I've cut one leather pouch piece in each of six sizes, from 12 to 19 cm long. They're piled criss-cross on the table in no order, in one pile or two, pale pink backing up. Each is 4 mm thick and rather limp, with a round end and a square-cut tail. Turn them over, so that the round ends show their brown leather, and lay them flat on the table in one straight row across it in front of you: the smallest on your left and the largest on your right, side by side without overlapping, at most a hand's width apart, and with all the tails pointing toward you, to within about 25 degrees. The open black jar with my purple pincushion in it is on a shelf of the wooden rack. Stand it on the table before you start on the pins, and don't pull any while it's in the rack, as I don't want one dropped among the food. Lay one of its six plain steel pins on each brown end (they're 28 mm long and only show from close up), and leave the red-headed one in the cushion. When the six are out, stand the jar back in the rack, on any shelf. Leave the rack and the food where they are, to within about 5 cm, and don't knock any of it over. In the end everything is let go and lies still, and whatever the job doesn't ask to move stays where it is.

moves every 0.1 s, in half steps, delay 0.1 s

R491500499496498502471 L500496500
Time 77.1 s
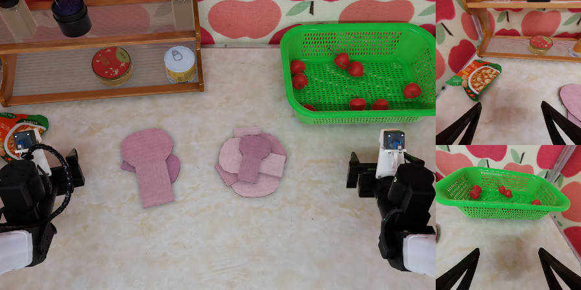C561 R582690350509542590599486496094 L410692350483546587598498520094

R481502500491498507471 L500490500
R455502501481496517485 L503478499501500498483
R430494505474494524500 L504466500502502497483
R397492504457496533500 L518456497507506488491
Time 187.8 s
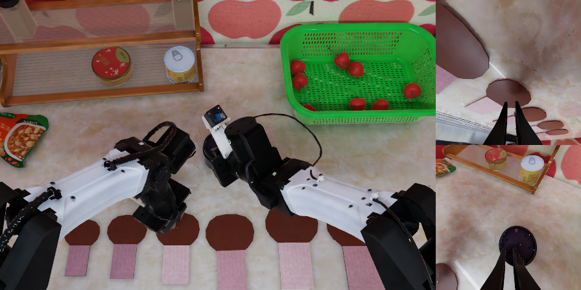C561 R497691353456566560580499560013 L475705316515598490557500582011

R501502498500500500488 L498426508505506499500
R501502498500500500488 L498408515512514496500
L493408531528530491500
L488416544539546489500
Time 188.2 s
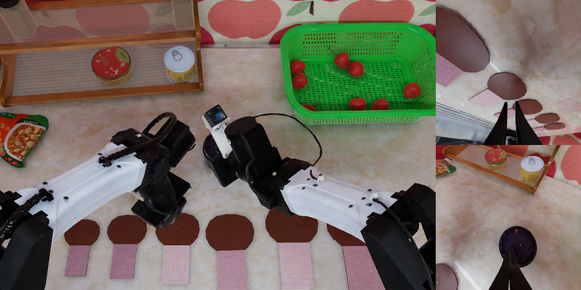C561 R497691353456566561580499560000 L476698318516598491559498581011

R501492498 L482426569559568491500
R501480498 L481432591578584495500
R501458498 L479438609594596502500
R501434498 L482438620605602511500
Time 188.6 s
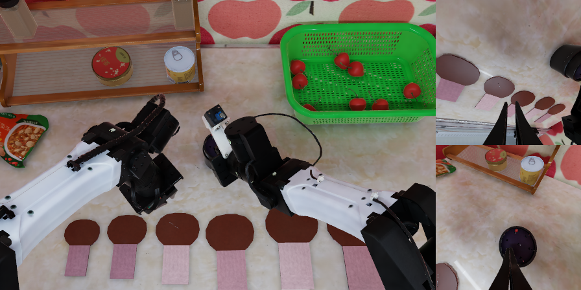C561 R497691353456566560580499560000 L473690326522597509579477557011

R502428485492500498500 L487440632614600524500
R505428473487500495500 L489438640618596533500
R513456435466500482500 L492438635614584540500
R519494397446498470500 L495434630608572541500
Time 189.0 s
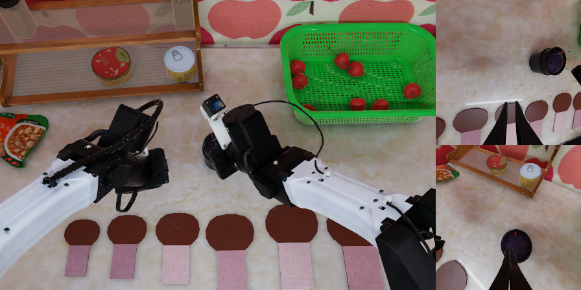C561 R497684354456568559580500560000 L469688337525590536595470510011

R529534357426500456500 L500430609593554535500
R536562326413500446500 L503428593579540528500
R541586317409504439500 L505432570560524517500
R552606319408506431500 L506440552543514509500
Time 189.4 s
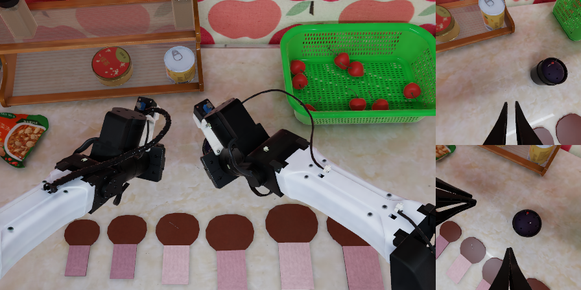C561 R496683340468587537581505559000 L467687351526575561595492470011

R556600343424508436500 L505452535530506504500
R557576369439506445500 L504458528522502502500
R546534411461506463500 L503464523519500500500
R533506445478504478500 L502466520517500499500
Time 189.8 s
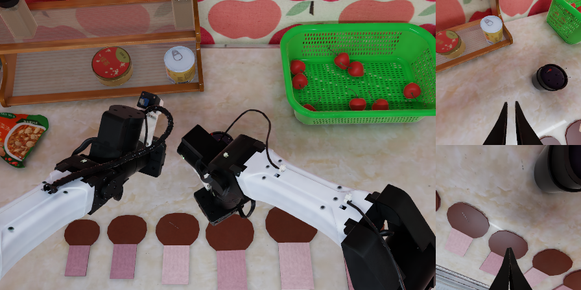C561 R500698321493600506583503555000 L467684354526570566594498465011

R524496463488502486500 L503468518514500499500
R518494469490498489500 L503476511510500499500
R516494473490498489500 L501482505505500499500
R515494471492496490500 L502484504
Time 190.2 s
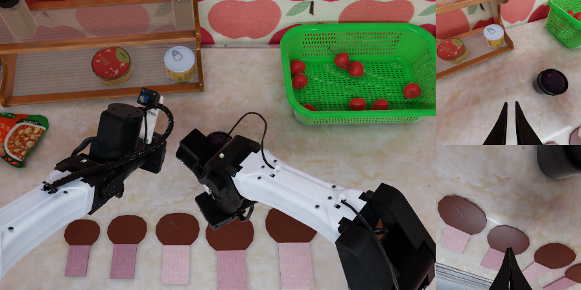C561 R502698319497600502585502553000 L467682356526567569594500465011

R513496475493496491500 L502488501
R511498481494498494500 L502490501
R509498489 L502494501
R507498497 L502496501
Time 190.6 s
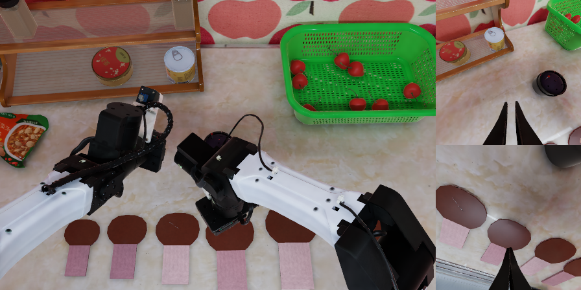C561 R503698316500600499584500554000 L467681356526566570594500465011

hold
hold
hold
hold
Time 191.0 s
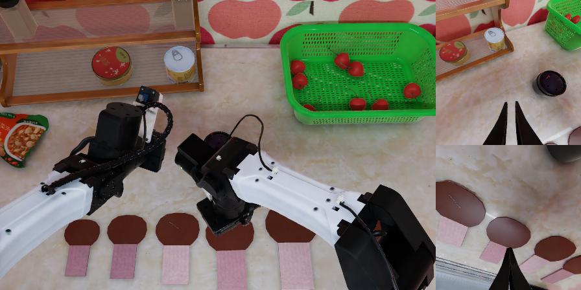C561 R504698315501600498584500554000 L467680356526566570594500465012

hold
hold
hold
hold
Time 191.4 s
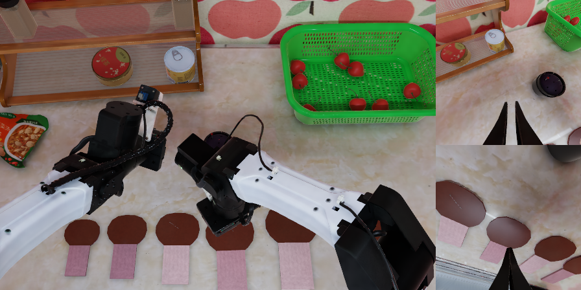C561 R504698315501600498584500554000 L467680357526566571594500465012

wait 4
R497504501
R498512503
R497528505
R498542503
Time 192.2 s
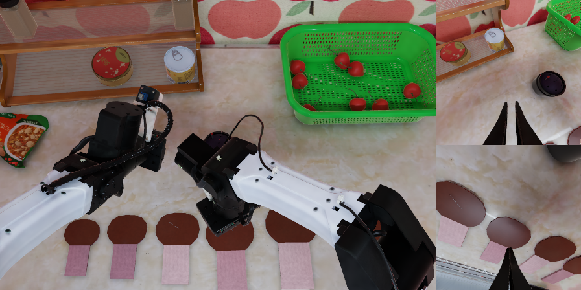C561 R503698315501600498584500554000 L467680357526566570594500465012

R500548500
R501548498
R503542499
R504536498496498495500
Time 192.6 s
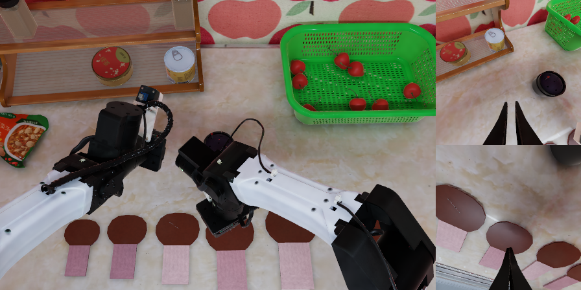C561 R503701316499600500584501554000 L467680357526566570594500465012

R506532494496498495514
R506530494496500495512
R509528493495500492509
R509526493495500492500
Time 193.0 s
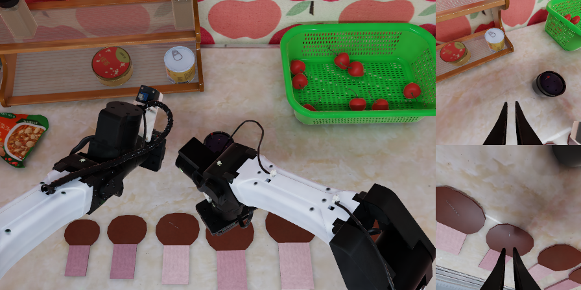C561 R502702316498600500584501554013 L467680357526566570594500465012

R508524495496500495500
R505516496
R504504498
R500496500
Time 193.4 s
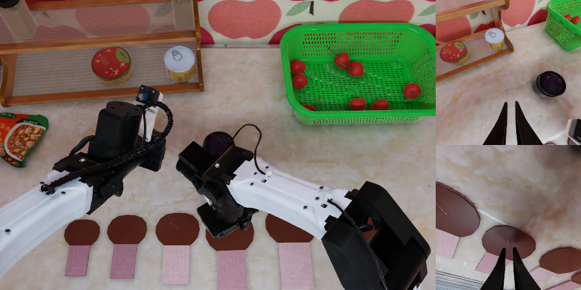C561 R503705315501600498584500554013 L467680357526566570594500465012

R499474502
R499454502
R509430508504500505500 L504500500
R521410512509502508500 L508498498
R556406524519506518500 L537496492500508500500
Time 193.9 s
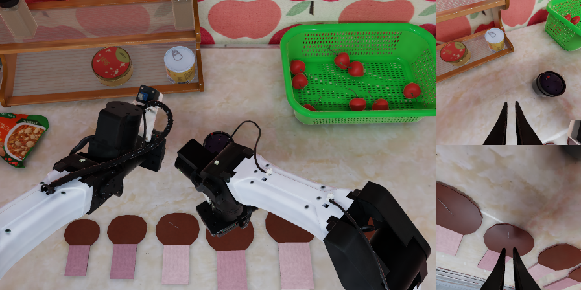C561 R503702316501600498584500554013 L467680357526566570594500465012

R584404538530510527500 L566494483500516500500
R615418550543514533500 L606500475500524500500
R621428567554514534500 L632512467497530501500
R614444577564512533500 L634536466496532502500
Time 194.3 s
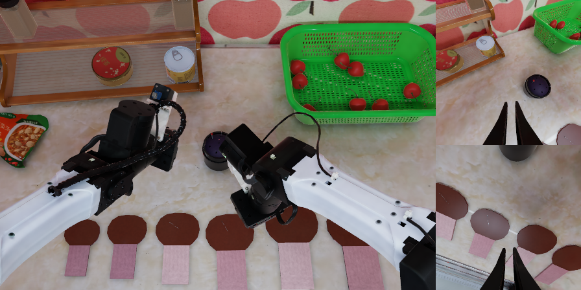C561 R520692319491599509588504547013 L478676355533564570590500457012

R608450585571512529500 L624556467495528504500
R586460579567508521500 L590554474495520504500
R565460574561504515500 L565540485499514502500
R531460565549500511500 L536518498501508498500
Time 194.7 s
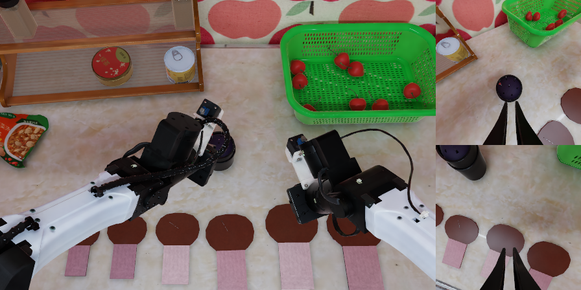C561 R540689325483592535593503537013 L495682349542567562583500444012

R511462551537496508500 L523508504
R496462537527496505500 L517508503
R494464529520496505500 L513514501
R497468521519498504500 L512516500
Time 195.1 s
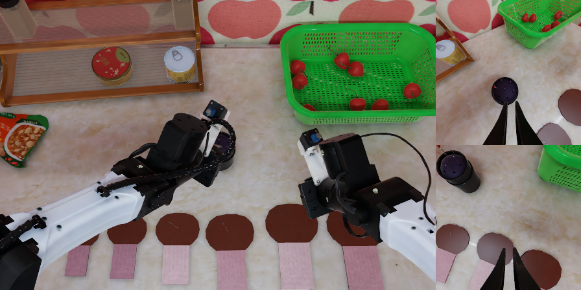C561 R543688330481587545593501538013 L497682350543565562582500443012

R499470518516498505500 L512516500
R499472518514500504500 L510516499
R499476513512500503500 L508508498
R498484511508500502500 L507502497
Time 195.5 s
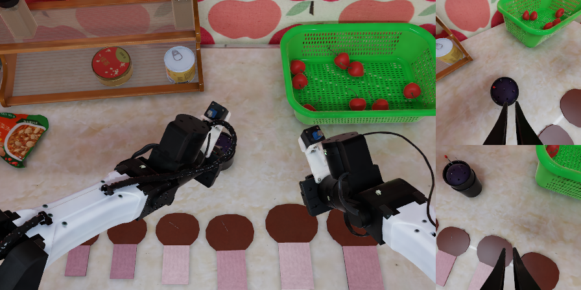C561 R543686332480585549592500538013 L498684350543566562582500443012

R499492506 L505498496
L502500497
hold
hold
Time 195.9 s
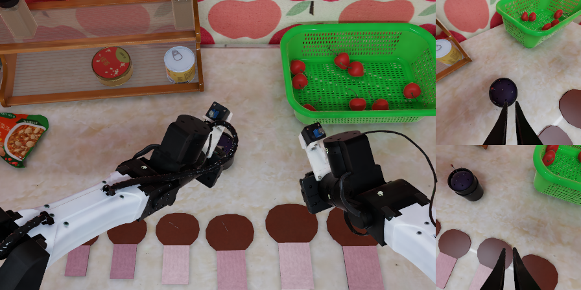C561 R543685333479583552592500538013 L499684350544565562582500443012

hold
L500504496
L501508491
L500510488
L498514487
L495520492
L497520498
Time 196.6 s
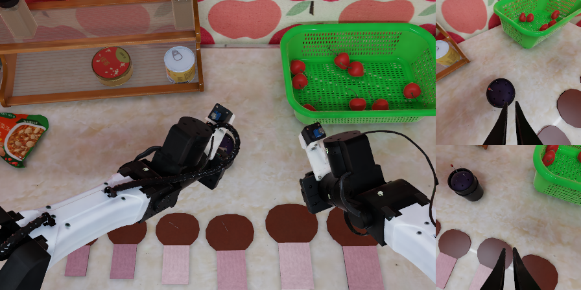C561 R543685333479583552592500538013 L500684349545565562581499442012

L503528511
L508538518
L513542524
L517532531
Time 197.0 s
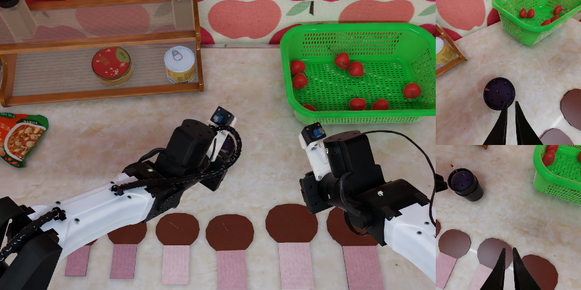C561 R543685333479583552592500538013 L501689350544566561581500442012

L517512531
L512504526
L506500517
L502498513
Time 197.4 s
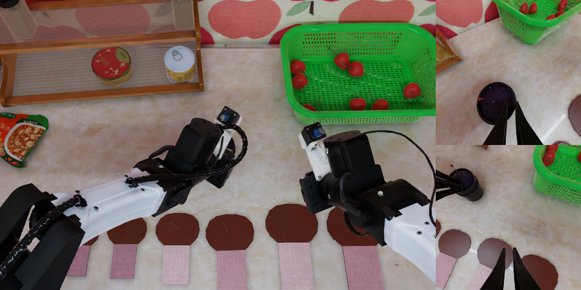C561 R543685333479583552592500538013 L503692353544566561581500442012

L499500509
L498500508
L498500508
L498500508
L496500507502498501488
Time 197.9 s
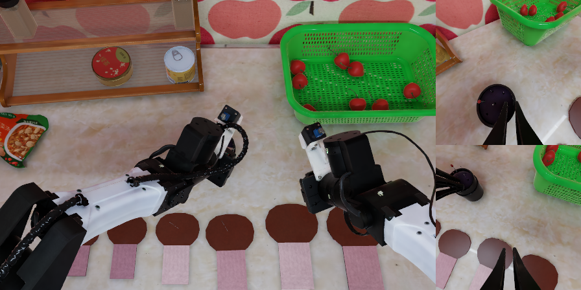C561 R543685333479583552592500538013 L504692354544566561581499442012

L497500505502500501488
hold
hold
hold
